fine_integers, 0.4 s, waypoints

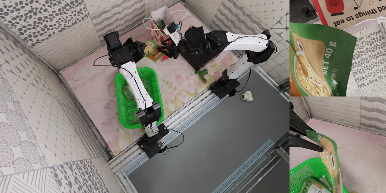R 311 39 367, 76 48 -44, 46 -87 -16, 39. L 368 107 361, 17 -87 -45, 93 -1 36, 6. Camera -15 389 1033, 24 -19 -95, -59 -81 1
31063,3866,36729,-23396,-4542,-13872,3949,36844,10728,36074,16385,13073,-5946,581

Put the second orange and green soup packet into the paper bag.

33182,5610,37134,-22829,-4448,-14145,3948,36235,10737,36817,16429,12804,-5970,0
